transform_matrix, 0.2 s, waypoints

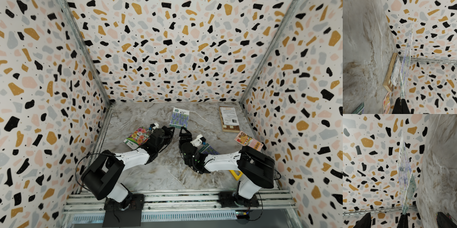R 321 -14 193, 99 10 -13, -12 -2 -99, 72. L 354 43 188, 81 -53 -26, 21 -15 97, 0. Camera -132 77 902, 64 -3 -76, -3 -100 2
right matrix: 0.104 -0.125 0.987 0.321 -0.995 -0.018 0.102 -0.014 0.005 -0.992 -0.126 0.193; gripper: 0.072
left matrix: 0.550 0.211 0.808 0.354 0.835 -0.150 -0.529 0.043 0.010 0.966 -0.259 0.188; gripper: 0.000

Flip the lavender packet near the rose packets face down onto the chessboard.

right matrix: 0.132 -0.117 0.984 0.327 -0.991 0.004 0.134 -0.002 -0.020 -0.993 -0.115 0.200
left matrix: 0.507 0.185 0.842 0.363 0.862 -0.107 -0.496 0.050 -0.002 0.977 -0.213 0.200
